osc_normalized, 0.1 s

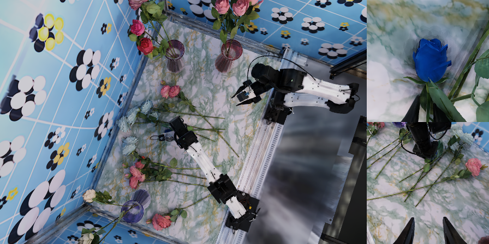R 242 -193 234, 49 58 -65, 77 -64 1, 36. L 438 31 21, 25 -5 -97, 49 -86 17, 17. Camera 405 40 1210, 2 -6 -100, -93 -36 0

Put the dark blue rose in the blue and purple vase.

[0.000, 0.000, 0.000, 0.000, 0.000, 0.000, 0.22, 0.000, 0.000, 0.000, 0.000, 0.000, 0.000, 0.72]
